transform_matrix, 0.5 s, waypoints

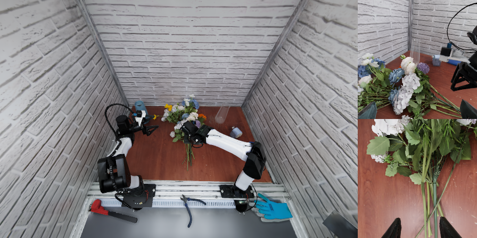R 283 -10 156, 42 13 -90, -2 -99 -15, 38. L 341 218 274, 41 -91 -2, -91 -41 9, 90. Camera -131 64 894, 63 0 -78, 1 -100 1
right matrix: 0.909 -0.016 0.416 0.283 -0.077 -0.988 0.132 -0.010 0.409 -0.152 -0.900 0.156; gripper: 0.038
left matrix: 0.093 -0.909 0.406 0.341 0.019 -0.406 -0.914 0.218 0.996 0.092 -0.020 0.274; gripper: 0.090

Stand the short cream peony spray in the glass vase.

right matrix: 0.915 -0.018 0.404 0.284 -0.060 -0.994 0.093 -0.011 0.400 -0.109 -0.910 0.142; gripper: 0.037
left matrix: 0.025 -0.914 0.404 0.340 0.004 -0.404 -0.915 0.219 1.000 0.025 -0.006 0.290
